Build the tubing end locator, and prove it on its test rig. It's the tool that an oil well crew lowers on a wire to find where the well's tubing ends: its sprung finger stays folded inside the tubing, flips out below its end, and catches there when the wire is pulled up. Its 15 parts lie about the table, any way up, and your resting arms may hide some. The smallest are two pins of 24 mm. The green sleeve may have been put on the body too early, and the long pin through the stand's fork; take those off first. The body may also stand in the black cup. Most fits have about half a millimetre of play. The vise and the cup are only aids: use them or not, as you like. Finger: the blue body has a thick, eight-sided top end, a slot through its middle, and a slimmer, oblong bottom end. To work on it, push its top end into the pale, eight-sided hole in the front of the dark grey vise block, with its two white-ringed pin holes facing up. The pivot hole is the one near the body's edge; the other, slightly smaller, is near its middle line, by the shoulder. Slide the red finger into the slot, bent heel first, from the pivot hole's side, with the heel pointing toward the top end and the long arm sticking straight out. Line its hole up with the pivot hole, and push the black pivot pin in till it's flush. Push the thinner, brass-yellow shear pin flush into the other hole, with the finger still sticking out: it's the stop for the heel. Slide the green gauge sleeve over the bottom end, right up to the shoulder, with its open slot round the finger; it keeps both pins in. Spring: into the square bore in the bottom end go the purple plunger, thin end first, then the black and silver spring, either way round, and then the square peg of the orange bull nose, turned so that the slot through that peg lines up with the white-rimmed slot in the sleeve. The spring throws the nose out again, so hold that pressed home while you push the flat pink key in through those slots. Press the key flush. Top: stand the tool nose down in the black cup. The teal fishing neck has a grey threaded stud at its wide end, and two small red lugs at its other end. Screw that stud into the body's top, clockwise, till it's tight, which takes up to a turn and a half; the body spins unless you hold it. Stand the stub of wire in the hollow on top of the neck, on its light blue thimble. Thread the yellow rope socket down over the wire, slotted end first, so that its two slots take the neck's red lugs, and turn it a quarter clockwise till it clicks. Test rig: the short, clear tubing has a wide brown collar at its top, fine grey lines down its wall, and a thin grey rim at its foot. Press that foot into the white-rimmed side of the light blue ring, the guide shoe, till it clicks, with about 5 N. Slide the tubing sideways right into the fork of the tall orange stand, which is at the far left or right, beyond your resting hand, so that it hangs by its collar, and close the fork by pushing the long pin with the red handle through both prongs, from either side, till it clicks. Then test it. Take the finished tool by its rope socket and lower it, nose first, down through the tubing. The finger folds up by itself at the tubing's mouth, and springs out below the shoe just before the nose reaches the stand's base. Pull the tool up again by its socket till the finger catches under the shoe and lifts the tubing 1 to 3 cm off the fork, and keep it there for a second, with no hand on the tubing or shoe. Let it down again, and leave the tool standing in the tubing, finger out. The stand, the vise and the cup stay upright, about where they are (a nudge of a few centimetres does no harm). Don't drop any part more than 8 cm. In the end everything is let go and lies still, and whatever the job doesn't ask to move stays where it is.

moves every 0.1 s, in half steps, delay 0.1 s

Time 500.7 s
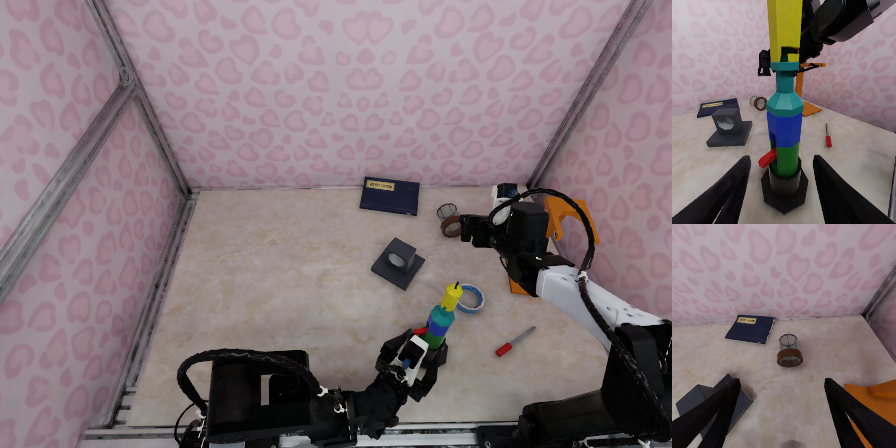C551 R586672394494544590600509502087 L542682317561509578578505438066

R502490516521494496500
R502488516521494496500
R502488516523494496500
R501482513520494498500
